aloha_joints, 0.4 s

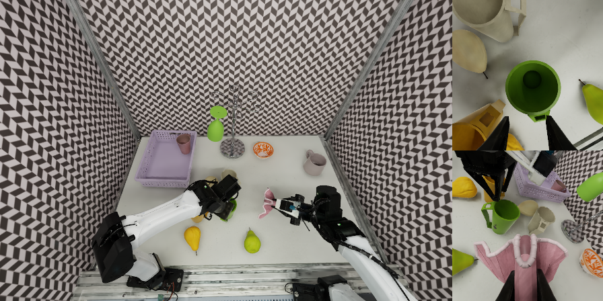R joints 14 59 37 -15 -45 -57, 254 -120 195, 38 81 -44, 88 -18 44, 18. L joints -47 86 68 -53 -9 -18, 247 81 138, 33 -13 -93, -45 -89 -3, 42. Camera -69 44 879, 63 5 -77, 9 -100 1
[-0.827, 1.499, 1.187, -0.921, -0.161, -0.313, 0.45, 0.240, 1.021, 0.654, -0.266, -0.782, -1.000, 0.19]

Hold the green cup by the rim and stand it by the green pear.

[-0.640, 1.813, 1.574, -1.182, 0.092, 0.484, 0.45, 0.240, 1.021, 0.654, -0.266, -0.782, -1.000, 0.00]
